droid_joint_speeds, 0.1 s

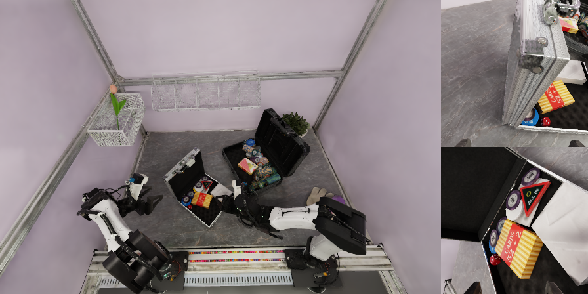R joints 63 91 36 28 10 65, 224 59 99, 56 70 -45, 15 -62 -77, 50. L joints 49 67 54 -78 60 82, 217 333 200, 63 -59 -51, -60 -78 16, 74. Camera -109 40 890, 63 2 -78, -1 -100 -3

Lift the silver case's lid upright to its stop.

[0.01, 0.00, 0.01, -0.01, 0.00, 0.00, 0.46, -0.01, -0.02, -0.01, 0.04, -0.01, -0.04, 0.18]
